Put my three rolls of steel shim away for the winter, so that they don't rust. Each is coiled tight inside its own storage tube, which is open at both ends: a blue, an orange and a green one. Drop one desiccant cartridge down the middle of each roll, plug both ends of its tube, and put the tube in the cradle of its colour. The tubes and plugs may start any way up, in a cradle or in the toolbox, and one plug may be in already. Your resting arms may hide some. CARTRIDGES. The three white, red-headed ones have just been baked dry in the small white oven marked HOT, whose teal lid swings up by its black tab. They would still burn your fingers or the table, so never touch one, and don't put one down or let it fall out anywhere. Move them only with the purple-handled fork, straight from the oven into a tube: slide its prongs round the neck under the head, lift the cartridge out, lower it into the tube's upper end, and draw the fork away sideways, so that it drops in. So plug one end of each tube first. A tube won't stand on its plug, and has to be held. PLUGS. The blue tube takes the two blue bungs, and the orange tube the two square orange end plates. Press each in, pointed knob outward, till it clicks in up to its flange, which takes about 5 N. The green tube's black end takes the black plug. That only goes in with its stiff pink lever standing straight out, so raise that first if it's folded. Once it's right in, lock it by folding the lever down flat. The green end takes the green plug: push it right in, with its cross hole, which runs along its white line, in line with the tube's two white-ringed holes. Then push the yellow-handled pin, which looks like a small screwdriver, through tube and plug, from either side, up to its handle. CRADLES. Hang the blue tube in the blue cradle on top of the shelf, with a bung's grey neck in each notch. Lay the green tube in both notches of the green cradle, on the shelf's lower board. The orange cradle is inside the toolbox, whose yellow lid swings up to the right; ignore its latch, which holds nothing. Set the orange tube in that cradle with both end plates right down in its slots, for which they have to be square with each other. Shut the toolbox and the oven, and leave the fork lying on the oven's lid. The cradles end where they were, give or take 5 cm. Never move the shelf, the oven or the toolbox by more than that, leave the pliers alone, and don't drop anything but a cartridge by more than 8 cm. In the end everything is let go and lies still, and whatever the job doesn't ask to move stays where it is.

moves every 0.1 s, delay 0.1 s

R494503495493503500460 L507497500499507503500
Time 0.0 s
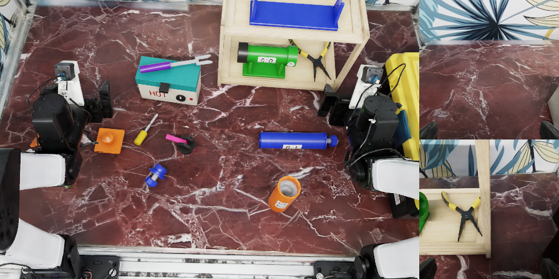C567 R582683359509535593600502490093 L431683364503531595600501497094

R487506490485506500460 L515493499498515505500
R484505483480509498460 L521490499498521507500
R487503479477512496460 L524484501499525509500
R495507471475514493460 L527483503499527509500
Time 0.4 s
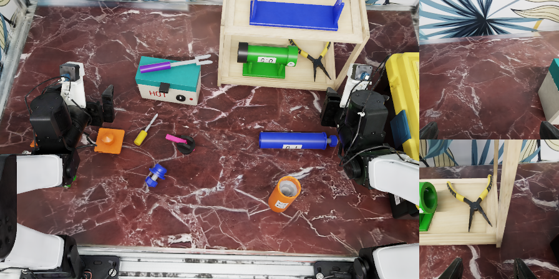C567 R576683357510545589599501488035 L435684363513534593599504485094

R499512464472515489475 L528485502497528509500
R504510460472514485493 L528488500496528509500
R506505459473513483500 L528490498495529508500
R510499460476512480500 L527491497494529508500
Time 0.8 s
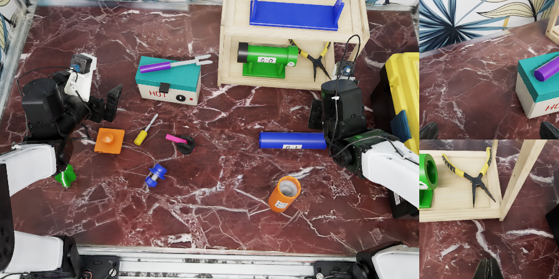C567 R571684350521563575598490481000 L442680364532539586591511461094

R512495461477511478500 L526491497493529507500
R514494464478509475500 L525490497492528506500
R515494467479508473500 L524493497490528505500
R517493471480507472500 L524498497487528505500
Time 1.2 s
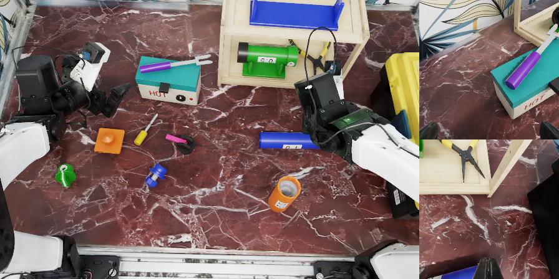C567 R569681343536572560593470479000 L449675365550545574577516438094

R518490475481506471500 L524502496485529504500
R519487481483506471500 L523502497485529504500
R518486484484505470500 L523502497485529503500
R519486488486504469500 L521503498486529503500
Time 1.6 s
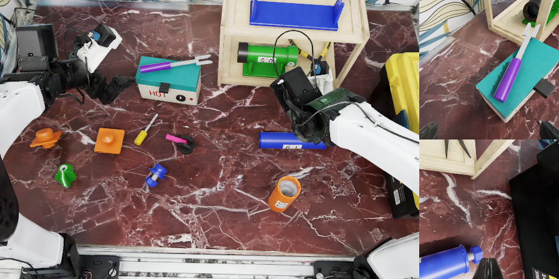C567 R570680339554571545583447483000 L454672369563556555558513420094

R521486491486504468500 L521504498486529502500
R525486495487504468500 L522508499487530501500
R527485499488504468500 L523511499488530500500
R531485501490504468500 L518510492490523499500
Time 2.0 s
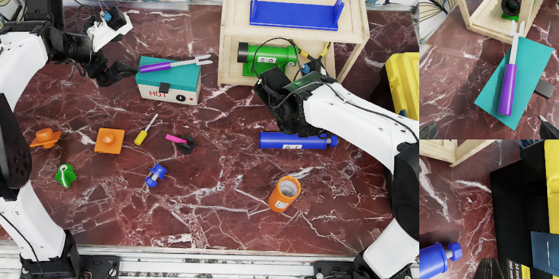C567 R573680339572561533567427489000 L458673376570563533535509407094

R532484502491503469500 L513506485492515498500
R529484502492502474500 L510501481494508497500
R524482501494501478500 L508496487496505496500
R520481502495500481500 L508494492498504496500
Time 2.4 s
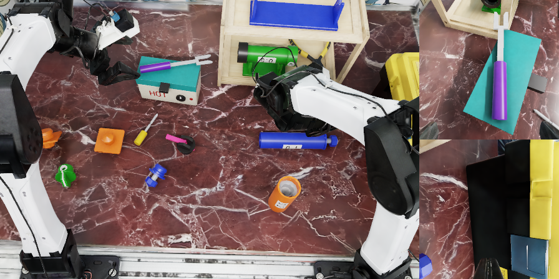C567 R580680340585546525549413493000 L460676374572567519523503403094

R518483502496499483500 L508494493498504496500
R517485501495499485500 L507494496499503496500
R516486501495499486500 L505496498499502497500
R515487501494499486500 L502499499
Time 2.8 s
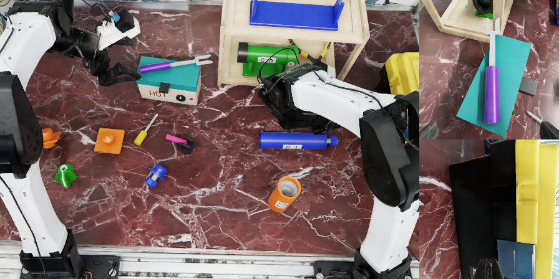C567 R584678341589538524541409493000 L461675373574565516520502402094

R515488501494499485500
R512489501495499487500 L500503501
R508488500495499489500 L499504501
R506488500496499492500 L499503501
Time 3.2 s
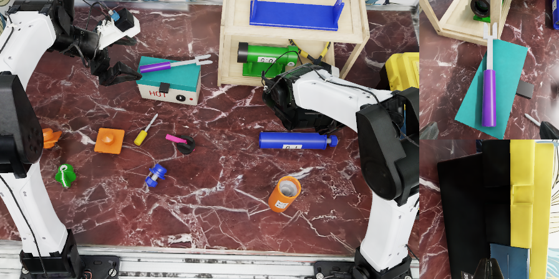C567 R588678341592533522535406494000 L462674372575564515519501402094

R505488500496499493500 L499502501
R505489499495498493500
R505490499495498493500
R504491499495499494500
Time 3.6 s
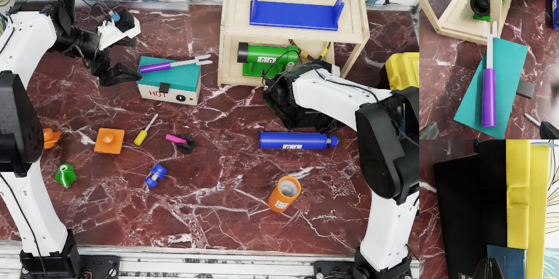C567 R588677341592531523533406494000 L462675372575564515519500402094

R503494498496499495500
R502496498497500497500
R501499498498500498500
hold
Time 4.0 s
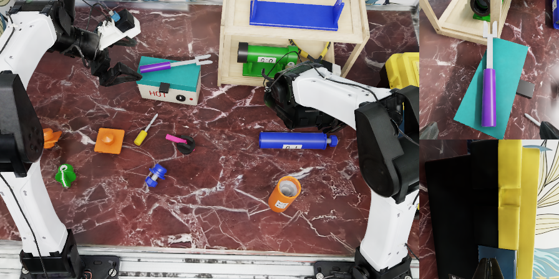C567 R589675341593527523529404498000 L462675372575564515519500402094

hold
hold
hold
hold
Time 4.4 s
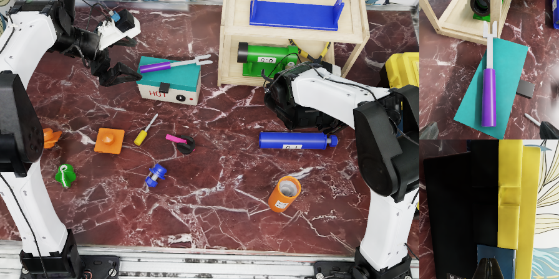C567 R589675341594527522528404499000 L462675372575564515519500402094

R502501501501498500500
R505502502501496499500
R507503503501494498500
R509501504503494498500
R500500500500500500500
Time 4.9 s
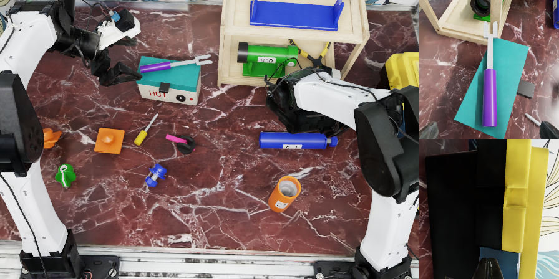C567 R591677340594525524526403502000 L462675372575564515519500402094

R500500500500500500500
hold
R501502496
R501502496
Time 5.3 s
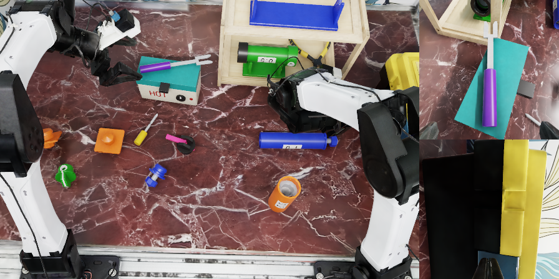C567 R591676341594525525525403501000 L462675372575564515519500402094

R510504500501493497500
R517506504503488495500
R516503506504488495500
R511495518510487497500
R506493525511487497500
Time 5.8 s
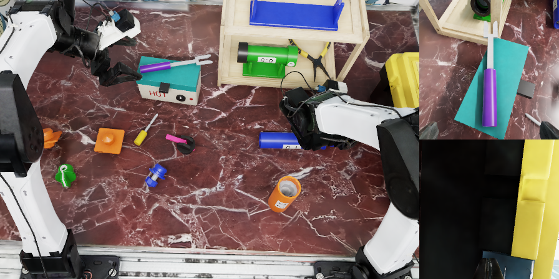C567 R597680338592522532520402508000 L462675372575564515519500402094

R507494522510487496500
R508491521511488496500
R506486519511489497500
R506482517512491499500
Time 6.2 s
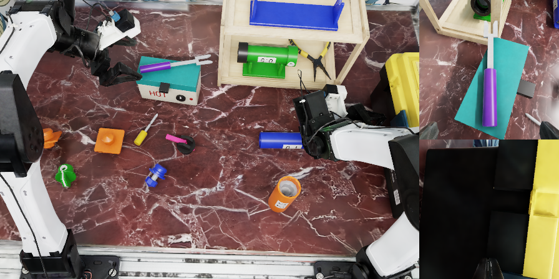C567 R600684340590518540515402510000 L462675372575564515519500402094

R506479515512493501500
R502479514512494503500
R502480513512495504500
R505484508510496503500
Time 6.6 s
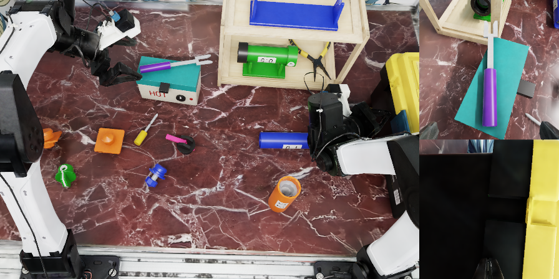C567 R602683342589515544512401509000 L462675372575564515519500402094

R504487505508497503500
R504488504508498503500
R504488503508499503500
R503488502508499503500
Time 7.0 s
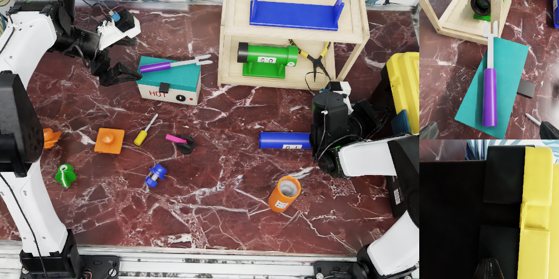C567 R602682343588514546512401508000 L462675372575564515519500402094

R503489501508500503500
R503489501508500503500
R503489501507500502500
R503491501506500502500
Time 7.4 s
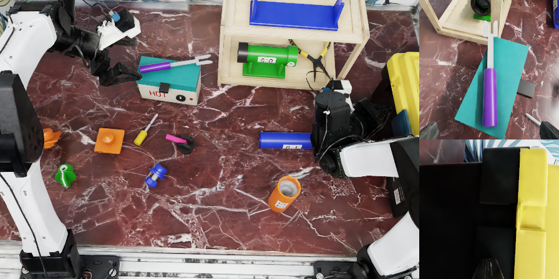C567 R603681344587515547513401506000 L462675372575564515519500402094

R502494500505501501500
R501496500503501500500
hold
hold
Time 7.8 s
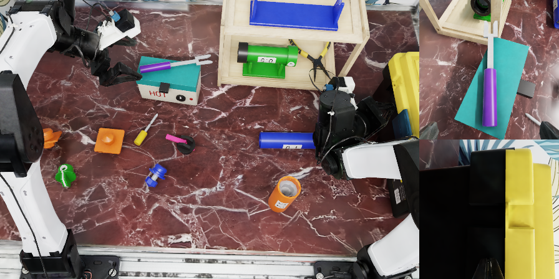C567 R603679344587513548515401501000 L462675372575564515519500402094

hold
hold
R500502499
R500502499
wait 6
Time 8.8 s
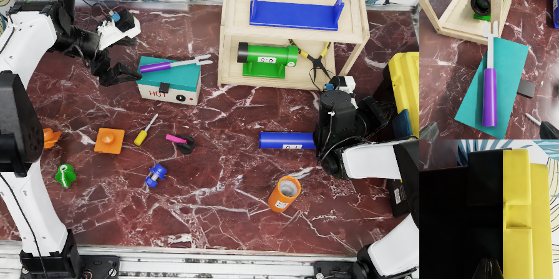C567 R603679344587513548515401500000 L462675372575564515519500402094

hold
hold
hold
R500498501499501500500
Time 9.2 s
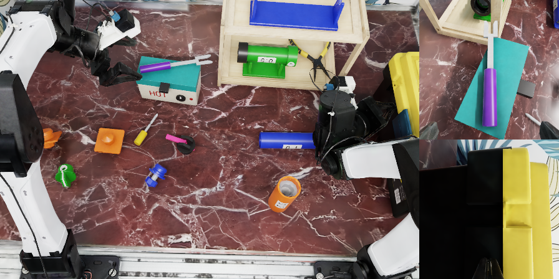C567 R603679344587513548514401500000 L462675372575564515519500402094

R501495504499502500500
R500491504
R500487504501501502500
R500480504502501504500
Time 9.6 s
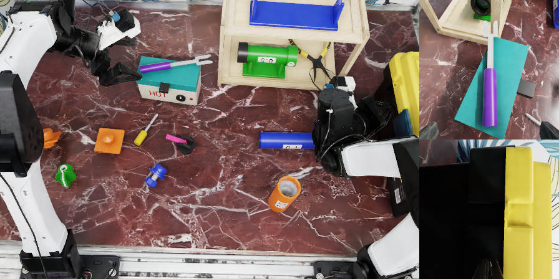C567 R603679344588513546513401503000 L462675372575564515519500402094

R501474504503500505500
R505467504504500507500
R510465504504499507500
R518457504504499509500
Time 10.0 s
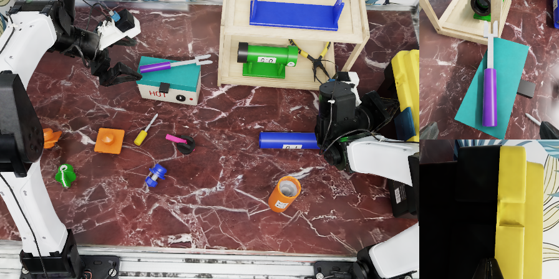C567 R604674344588516545515401505000 L462675372575564515519500402094

R524450504505500510500
R524447505505498511500
R520448507504496511500
R520454507502494511500
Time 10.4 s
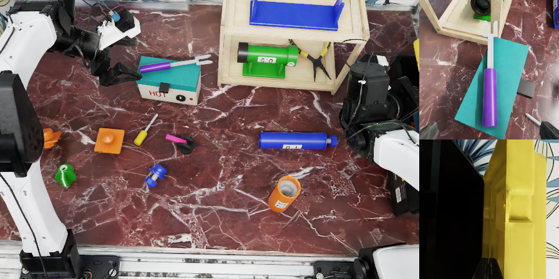C567 R613660342589520541522402501000 L462675372575564515519500402094

R521457508501494512500
R524460508501493512500
R526462508502492512500
R527466507503491512500
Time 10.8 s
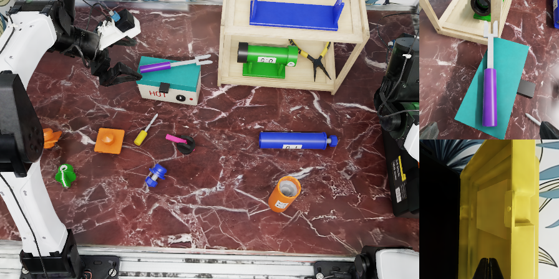C567 R623649342588527538530404499000 L462675372575564515519500402094

R528468507503491512500
R516474509503490509500
R516476511504490509500
R517479512504489509500
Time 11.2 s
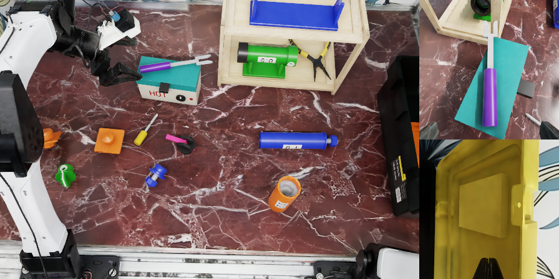C567 R635643340586535537538407499000 L462675372575564515519500402094

R517479512505490508500
R515482513505491507500
R509486514505490506500
R509486514505490506500
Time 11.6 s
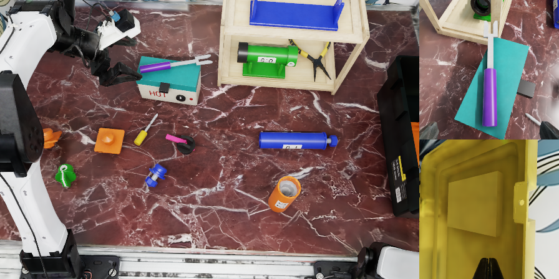C567 R644640339584540537543410499000 L462675372575564515519500402094

R507486514505491505500
R501485515506491504500
R499485515506491503500
R498485514506491503500
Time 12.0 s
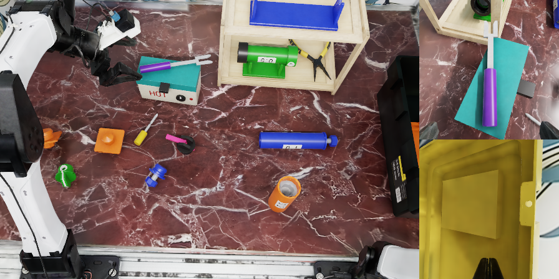C567 R648640339582543537546411500000 L462675372575564515519500402094

R501485514506492503500
R502485513506492503500
R502485513506492503500
R500485513506492503500
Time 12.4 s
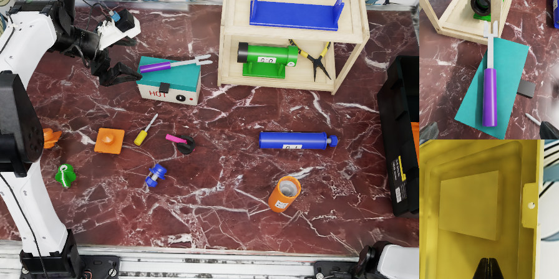C567 R651641339581545538548412500000 L462675372575564515519500402094

R497485514506492502500
R495485514506492502500
R494485514507492501500
R493484514507492501500
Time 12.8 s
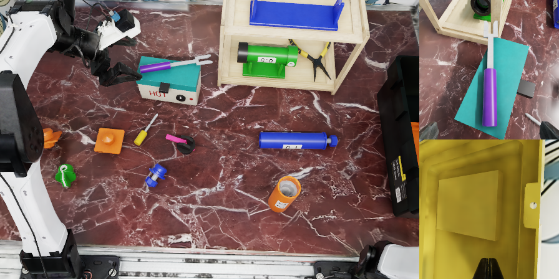C567 R652641339580546538549413501000 L462675372575564515519500402094

R493484513507492501500
R493484513507493501500
R494485512506493501500
R495487509505495500500
